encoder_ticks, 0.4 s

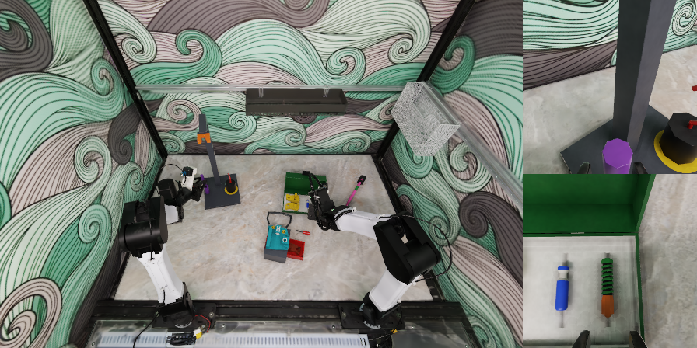R joints 26 100 50 -6 20 27, 384 -187 40, 63 -9 -77, -14 -99 1, 27. L joints 15 113 49 45 40 11, 489 313 105, 86 -46 -24, -46 -89 2, 29. Camera -123 49 879, 64 1 -77, 0 -100 0
2339,3187,2616,1975,2277,2355,27,2215,3337,2610,2561,2507,2176,29

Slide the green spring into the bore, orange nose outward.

2335,3203,2622,1990,2275,2350,26,2236,3306,2582,2555,2529,2188,30
